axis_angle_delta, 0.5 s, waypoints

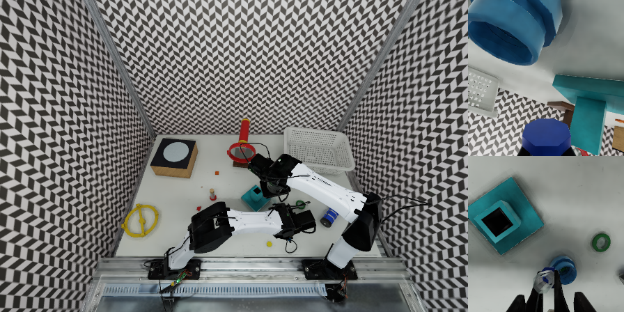R 253 -92 179, 26 -14 -95, 15 -97 19, 40. L 225 -113 92, 75 -3 -66, -24 92 -31, 22. Camera -118 68 881, 62 0 -79, 0 -100 0

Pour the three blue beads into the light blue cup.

right position: 2.5 -9.4 4.0; rotation: 0.73 -0.21 -0.65 33.0; gripper: 4.1
left position: -6.4 -6.8 -0.3; rotation: -0.36 0.68 -0.63 37.8; gripper: 0.0
